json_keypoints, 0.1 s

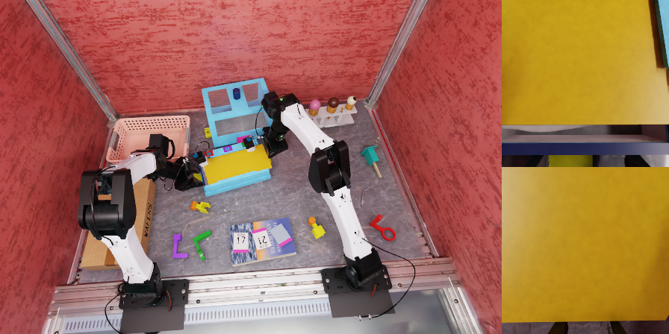R 451 -84 62, -3 21 -98, 97 23 2, 26. L 373 183 42, 15 -62 -77, -97 -24 0, 51. Camera -119 4 887, 53 -1 -85, -6 -100 -2
{"right": {"points": [455.0, -109.4, 178.9, 428.9, -89.4, 61.2, 473.4, -78.8, 62.0]}, "left": {"points": [354.7, 257.1, 135.0, 338.3, 174.6, 42.4, 406.8, 191.2, 42.3]}}

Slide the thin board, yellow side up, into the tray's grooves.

{"right": {"points": [451.2, -90.6, 174.6, 422.0, -65.1, 58.7, 467.3, -53.2, 59.3]}, "left": {"points": [355.8, 252.9, 136.9, 339.4, 167.7, 47.0, 407.5, 183.0, 47.2]}}
